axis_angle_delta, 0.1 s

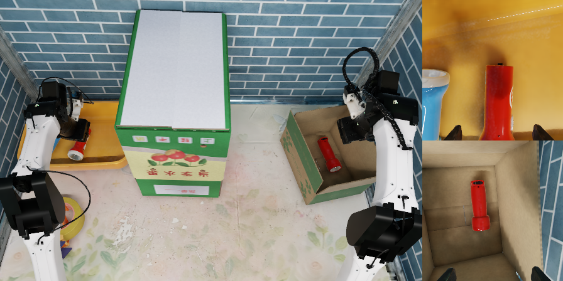R 466 -433 236, 35 -19 -92, 12 -96 25, 63. L 560 391 82, 36 5 -93, -11 -99 -10, 60. Camera -5 5 963, 52 -5 -85, -2 -100 4

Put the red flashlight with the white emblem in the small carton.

right rotation: -0.35 0.49 -0.80 0.1; gripper: 6.3
left position: 1.2 -0.2 -7.1; rotation: -0.31 0.91 0.27 2.4; gripper: 6.1
